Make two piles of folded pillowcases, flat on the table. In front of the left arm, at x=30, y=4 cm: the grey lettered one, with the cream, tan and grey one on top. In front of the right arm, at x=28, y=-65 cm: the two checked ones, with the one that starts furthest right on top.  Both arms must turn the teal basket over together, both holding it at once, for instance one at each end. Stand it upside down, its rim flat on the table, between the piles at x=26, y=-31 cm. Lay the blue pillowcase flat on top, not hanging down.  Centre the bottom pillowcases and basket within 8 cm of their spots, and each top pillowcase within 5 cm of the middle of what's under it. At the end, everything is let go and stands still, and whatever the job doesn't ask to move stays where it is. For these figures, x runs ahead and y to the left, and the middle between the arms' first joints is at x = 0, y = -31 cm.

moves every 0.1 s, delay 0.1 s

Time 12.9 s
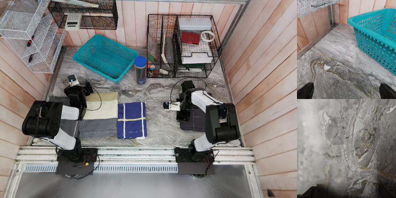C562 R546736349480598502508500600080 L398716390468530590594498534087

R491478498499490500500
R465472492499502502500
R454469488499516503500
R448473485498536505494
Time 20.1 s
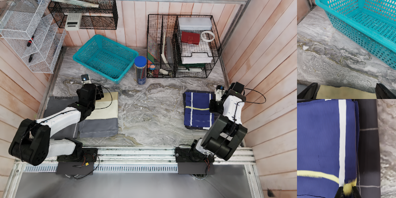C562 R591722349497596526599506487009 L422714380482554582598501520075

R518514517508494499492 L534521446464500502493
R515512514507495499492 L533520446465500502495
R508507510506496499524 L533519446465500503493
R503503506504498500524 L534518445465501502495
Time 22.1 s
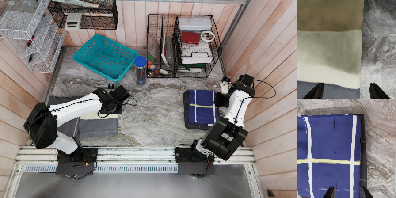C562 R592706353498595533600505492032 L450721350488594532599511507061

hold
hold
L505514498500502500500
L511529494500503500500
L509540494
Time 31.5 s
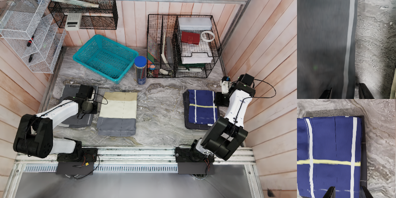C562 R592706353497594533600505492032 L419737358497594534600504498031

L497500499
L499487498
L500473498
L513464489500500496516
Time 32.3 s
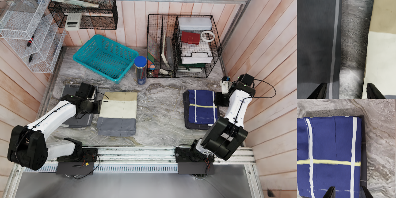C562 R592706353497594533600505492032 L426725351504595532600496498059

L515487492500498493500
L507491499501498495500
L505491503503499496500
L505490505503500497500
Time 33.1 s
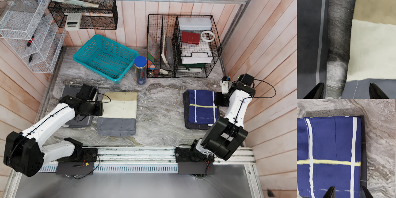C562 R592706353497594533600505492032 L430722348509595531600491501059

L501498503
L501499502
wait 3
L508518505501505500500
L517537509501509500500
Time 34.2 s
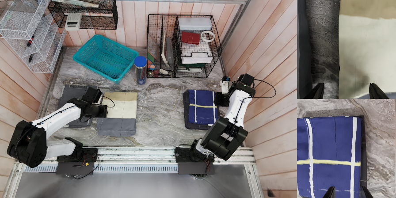C562 R592706353497594533600505492032 L434733350511595530599490494059

L501520501501501500460
L500518498500501500460
L499514497499501501460
L496513493498501502479
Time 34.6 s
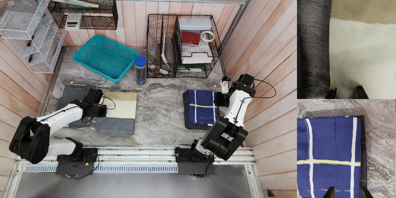C562 R592706353497594533600505492032 L435735352513593534599488493015

L495513490497501502491
L496513490496501502491
L496512490496501502491
L495512489496501502491
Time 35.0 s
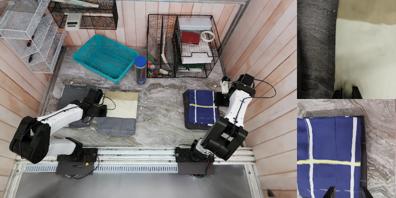C562 R592706353497594533600505492032 L435736353514593535599488493009

L495511490496500502491
L495511490496500502491
L495510489495500502491
L492497490495500503491
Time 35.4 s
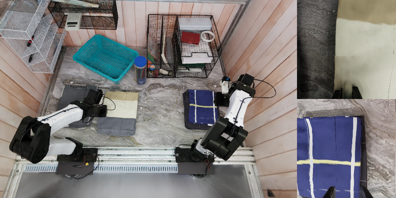C562 R592706353497594533600505492032 L435736353514592535599488492009

L489484490495500504491
L486467491495500505491
L484454493497499505491
L479446497498498505491
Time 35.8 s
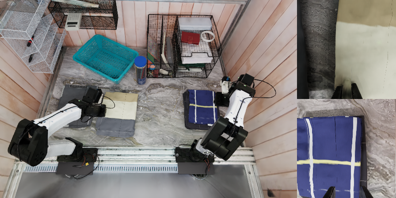C562 R592706353497594533600505492032 L434729352513593533599490491009

L474446496498498506491
L466449496496497506491
L461450495496498505491
L453456496496498504491
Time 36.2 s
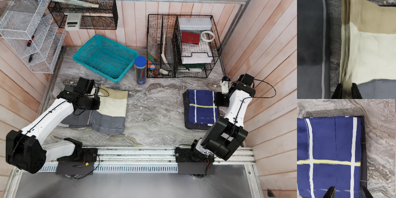C562 R592706353497594533600505492032 L426712355508594535600493496009

L449461496497499502491
L444476497497501501491
L443488499498502501491
L448505501498505500491
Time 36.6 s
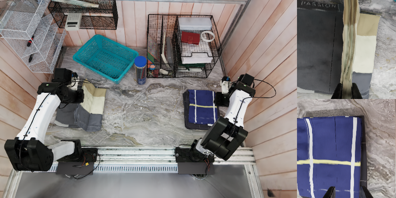C562 R592706353497594533600505492032 L406703357503594533600496505009

L455516504499506499491
L462523507501507499491
L465530510503507500491
L466534511504507500491
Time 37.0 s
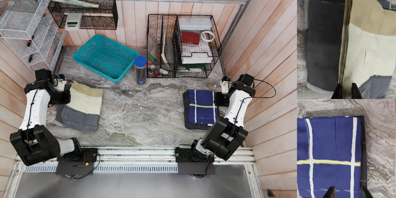C562 R592706353497594533600505492032 L391712357504596529600495504009

L465535513505506500491
L464534515505505500491
L463533516506504501491
L468527515506504502491
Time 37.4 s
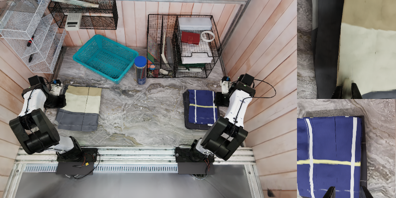C562 R592706353497594533600505492032 L381724358506596527600493503009

L473522513506503502491
R493498499503497502500 L479516512506503502491
R487497499506494504500 L482514510505502501491
R476494498511490507500 L488509506503501500523
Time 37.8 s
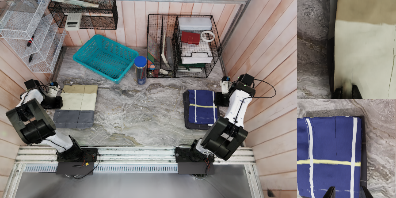C562 R592706353497594534600506493032 L373731361505595530600494500009

R468492496515487509500 L493506503502501500523
R463490495517485510500 L497488501501501500519
R462489496519484511500 L502473499
R461490497520483512500 L508465504506507505500
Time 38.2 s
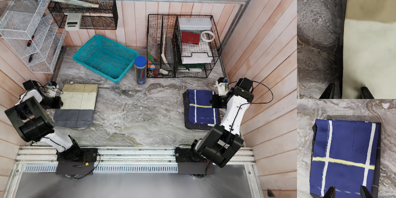C562 R584704352487589545599512506032 L371732362505595532600495499031

R460490497520483512500 L513461509513512511500
R460489498520482512505 L520464513518518518500
R459487498521482512505 L525472516520522521500
R460487498521482513500 L523476520522523523500
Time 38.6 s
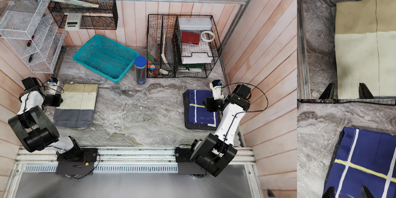C562 R574702351471578556595519524036 L375722365499590543599507487032

R459487497521482513500 L518474524524523525500
R460486497521482513500 L516470527527524527500
R459485496521482513500 L516466529528524528500
R459484495521482513500 L517465530529524528500
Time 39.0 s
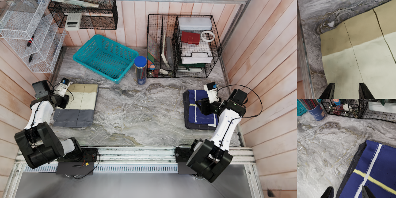C562 R563699350453561564587522544037 L385717369495576565587536465032

R458484495521482513500 L518465531530524528500
R459484494521482513505 L519467534530524528500
R459484494521482513505 L521469536531525528500
R461483494522482513500 L524471540532526528500
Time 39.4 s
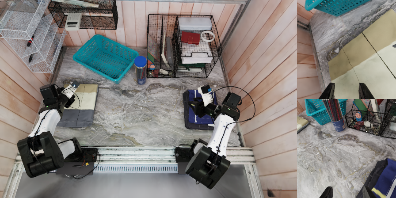C562 R553697350439546564578520560040 L391713375496560580568560458032

R461483494521482514500 L526474543533527528500
R463482494520483514500 L529478546533527528507
R464482494520483514500 L530477548535527528507
R466481495520484514500 L532476550538528528508
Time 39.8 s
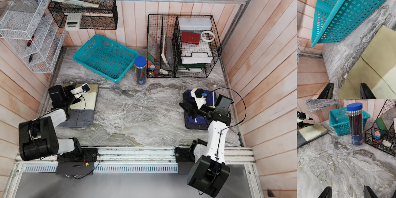C562 R541694348424527559564513576042 L400716386508543590540581458036

R467479495520484513500 L533475550539528528505
R472478497518486512505 L531472546538526526505
R477475497518488510505 L529464544539524524500
R487478498514493506500 L520461529532517517500
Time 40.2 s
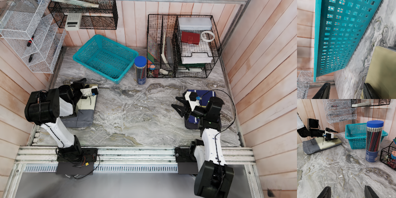C562 R530692347413507548549506587046 L409721401527522594508596475045

R493483497510496504500 L514467514522511510500
R498487497507499502500 L509472504514506505500
R498493496504499501500 L506479503510504503500
R499499496 L505484503507503502500
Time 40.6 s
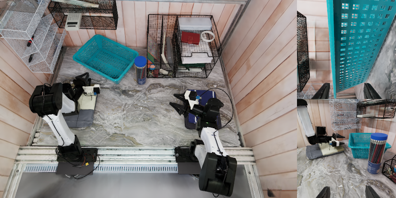C562 R529688348411501546546501589046 L412716404532511594500599488045

R499501496 L504486503506503501500
R499502496 L503489502504502500500
R499502498 L502492502
L501496501
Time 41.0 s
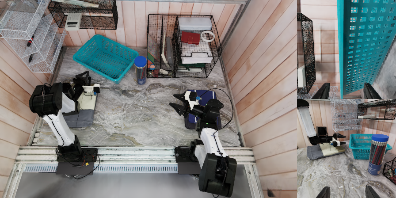C562 R529688347411501546546500589046 L413713404535507594498600493045

L500498501
hold
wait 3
L502499508501500499500
L505500516502501499500
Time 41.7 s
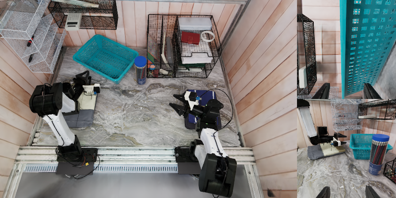C562 R528688347411500545545501589046 L413712404535506593498600494045

L508501521502501498500
L508509520500501498500
L507513517498500498500
L506512515499499498500
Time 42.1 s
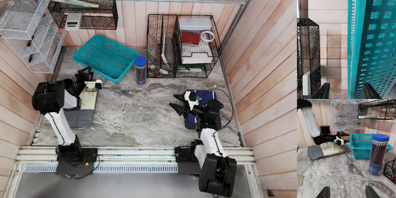C562 R528688347411500545545501589046 L417710411539501592499600499045

L503511510498498498500
L500512505497497498500
L497512502497497499460
L496512502497497499460
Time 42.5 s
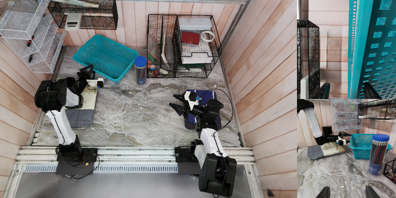C562 R528688347411501545545501589046 L419710413539500592500600500035

L497512501497498499475
L497511501498498499493
L498509501498498500494
L498506501498499500494
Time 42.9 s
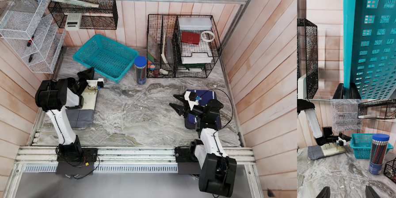C562 R528688347411501545545501589046 L419711413538501592500600499007

L498505501
L498505501
L498505501
L498505500
L498505500
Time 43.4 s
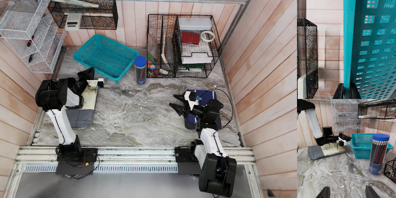C562 R528688347411501545545501589046 L419711414538500593500600499007

L498505500
L499505500
L500505499
L500505499
L500505499
L500505499
L500505499
L500504499
L500504499
L500504499
L500504499
L500504499
L500504499
L500504499
L500504499
L500503499
L500503499
L500502499
L500502499
L500502499
R500500500507500497500 L500489499
R500500500514500494500 L500475499500500499494
R500500500522500490500 L500461500
R500499499529500487500 L500452500
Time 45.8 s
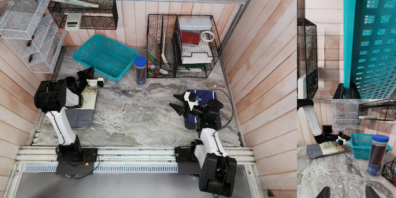C562 R529689347411501545545495589046 L418710414537503593500600496007

R500499499533500485500 L497446497503502496494
R500499499535500484500 L493442495504505495494
R500499499537500483500 L486447488505510491494
R500499499537500483500 L480452482504514488494
